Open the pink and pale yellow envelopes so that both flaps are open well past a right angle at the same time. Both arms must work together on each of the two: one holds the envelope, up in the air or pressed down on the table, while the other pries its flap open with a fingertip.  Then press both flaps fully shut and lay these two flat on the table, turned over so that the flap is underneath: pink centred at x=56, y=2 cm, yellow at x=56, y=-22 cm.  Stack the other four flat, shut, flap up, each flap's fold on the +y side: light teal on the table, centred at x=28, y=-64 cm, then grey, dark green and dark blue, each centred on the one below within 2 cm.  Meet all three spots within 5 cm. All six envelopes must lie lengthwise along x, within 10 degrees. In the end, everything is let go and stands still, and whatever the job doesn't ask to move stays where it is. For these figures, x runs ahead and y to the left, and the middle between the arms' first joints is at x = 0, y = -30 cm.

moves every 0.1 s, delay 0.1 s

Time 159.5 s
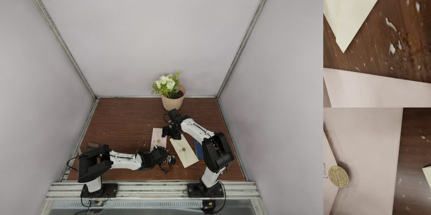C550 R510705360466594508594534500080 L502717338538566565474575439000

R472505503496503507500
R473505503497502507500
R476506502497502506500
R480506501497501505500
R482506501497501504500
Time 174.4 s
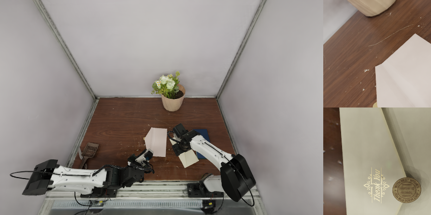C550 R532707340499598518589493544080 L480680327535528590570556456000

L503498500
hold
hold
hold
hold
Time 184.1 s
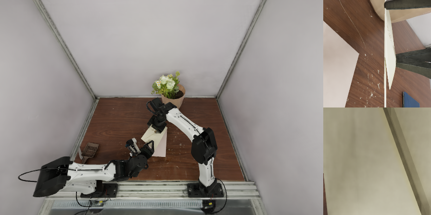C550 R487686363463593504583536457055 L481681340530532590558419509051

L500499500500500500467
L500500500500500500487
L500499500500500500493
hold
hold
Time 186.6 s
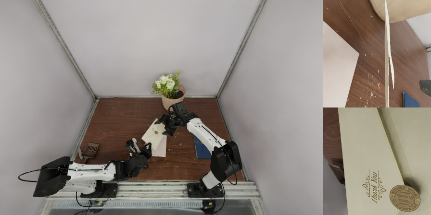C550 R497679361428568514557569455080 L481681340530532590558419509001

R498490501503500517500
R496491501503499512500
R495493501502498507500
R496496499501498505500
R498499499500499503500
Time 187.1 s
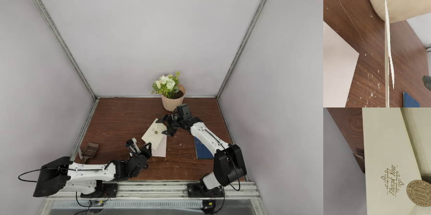C550 R497677362419557516546578456080 L481681340530532590558419509001

hold
hold
R500502498
hold
hold
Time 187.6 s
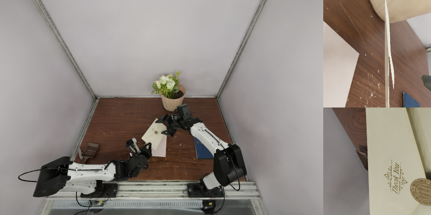C550 R497677361418555516544578456080 L481681340530532590558419509001

hold
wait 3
R496506502
R492512504
R492512504
R491516506
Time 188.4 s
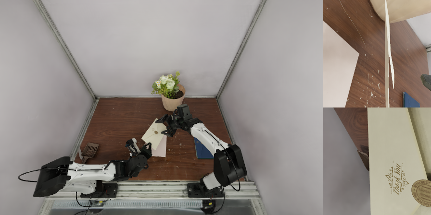C550 R496677362417554516543579457080 L481681340530532590558419509001

R490518506
R490519506
R492518505
R492516505
R492516504
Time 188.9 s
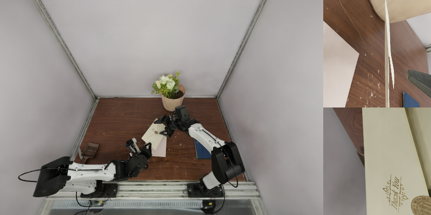C550 R494681363417553516543580457080 L481681340530532590558419509001

R492517504
R493517503
R494515504
R496513503
R497511503
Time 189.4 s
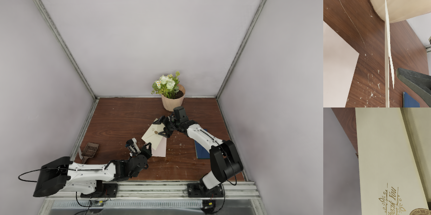C550 R492683363417553516543580457080 L481681340530532590558419509001

R497511503
R498511502
R498511502
R498510502
R499506501
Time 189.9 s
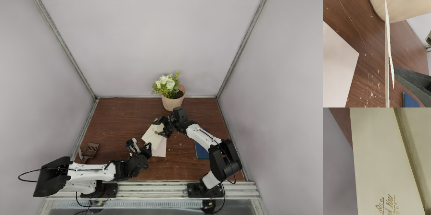C550 R492684363417554516543579457080 L481681340530532590558419509001

R499503501
hold
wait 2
R498499501
R495497502
R492494505
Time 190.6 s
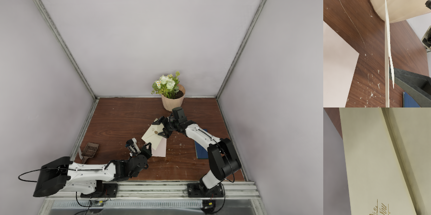C550 R491686363418555516544578456080 L481681340530532590559419509001

R490491507
R488488509 L501498500
R488487509 L501498500
R492487508 L501498500
R496486506 L501498500
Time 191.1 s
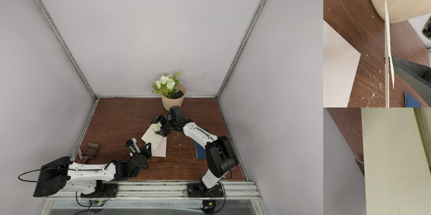C550 R487684366418555516544579457080 L481682340530532590559420509001

R501484504
R503481504
R501473508
R499467511
R491464514
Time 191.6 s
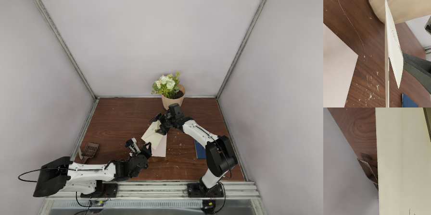C550 R487680367418556516544578456080 L481681340530531590558419509001

R487470514
R484482512
R483489509
R484493505497500499500
R490495503
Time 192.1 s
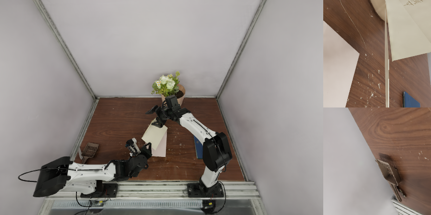C550 R480671374417554517543580458080 L481681340530532590559419509001

R493495504
R493495504
R491494505
R491494504
R492494504
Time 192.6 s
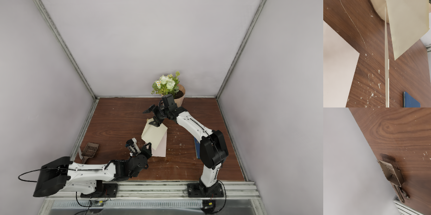C550 R476671375418554516544579457080 L481681340530532590559420509001

R492495504
R493495504
R495495503
R498495502
R500494502
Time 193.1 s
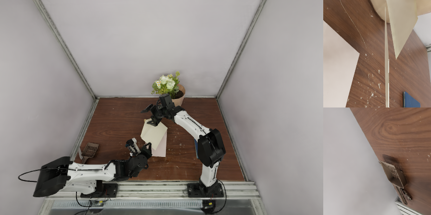C550 R474671376418555516544579456080 L481681340530532590559420509001

R500494501
R500494501
R500495501
R500495501
hold
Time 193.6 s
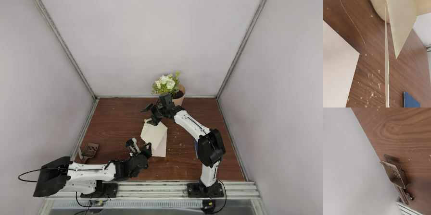C550 R473669377418554516543579457080 L481681340530532590559420509001

hold
hold
hold
hold
hold
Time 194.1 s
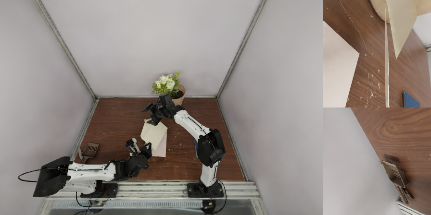C550 R474669376418555516544578456080 L481681340530532590559419509001

hold
R504503498499498492500
R508507495497497484500
R512511491495495477500
R516519484493494472500
R517528480491493469500
R518535478490493467500
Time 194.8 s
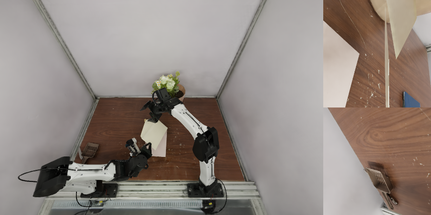C550 R475668378431571512560567456080 L481681340530532590559419509001

R513541478489493467500
R509543478489493467500
R516538477491494474500
R526531475493496481500
R538518475494498487500
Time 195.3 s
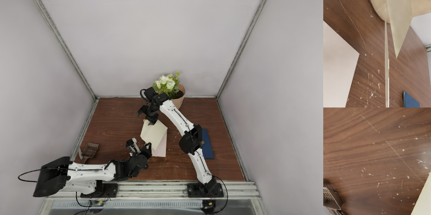C550 R474678373453588502579543457080 L481681340530532590559419509001

R539502481498499493500
R539484486
R540477488503498500500
R542485483502498500500
R542496479
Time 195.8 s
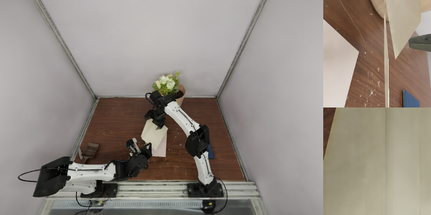C550 R487680368460592498582535455080 L482681340531532589558419508001

R536509476
R527513481502497501500
R516510487503497502500
R506509492503496497500
R499508495502495493500
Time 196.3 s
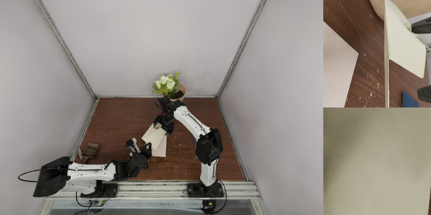C550 R499685360463593496583531455080 L481681340531532590558419509001

R499510495501495490500
R498513494499496491500
R500515494498497492500
R502513494498498494500
R501511494498499495500
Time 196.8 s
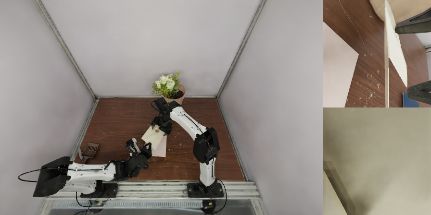C550 R497688360469595497587527458080 L481681340530532590558419509001

R500512494498499496500
R499514494498499496500
R499513494497499497500
R499512494497499497500
R500511494497499497500
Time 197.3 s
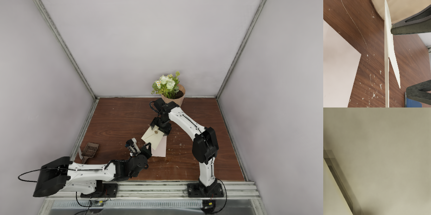C550 R496689360471596497588525460080 L481682340530532590559420509001

R501509494497500498500
R502508495498500498500
R502508495498500498500
R502508495498500498500
R502507495498500498500 L502499500
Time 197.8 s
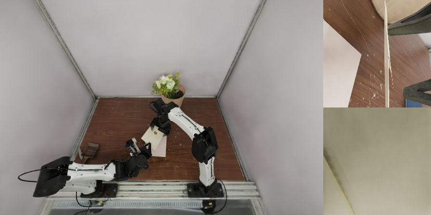C550 R496690360471596497588525460080 L481682340530532590560420509001

R502506495498500498500 L502498500
R503505495498500498500 L502497500
R503504496 L502497501
R502503496 L502496501
R502502497 L502495501501499497499
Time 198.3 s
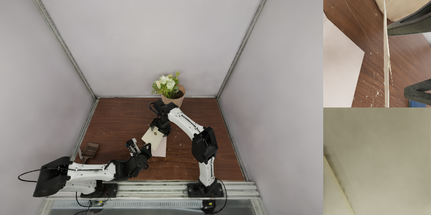C550 R496691360472596496588524459080 L481683340530534589561421509001

R502502497 L502495501
R507492496 L502495501
R513482496 L501495501
R524482504501496495500 L501495501
R535484511504492492500 L500496501
R542495519507488488500 L487499509500492501499
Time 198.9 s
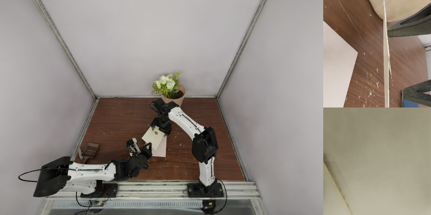C550 R498689360475597496589522460080 L482681340531531590557418508001

R544504525509486486500 L474502517498485504499
R532503524509488490500 L473506516497486506499
R530503526510487490500 L467509518496484507499
R532503529511486489500 L462510519496481507499
R527501525510488491500 L466513514495485508499
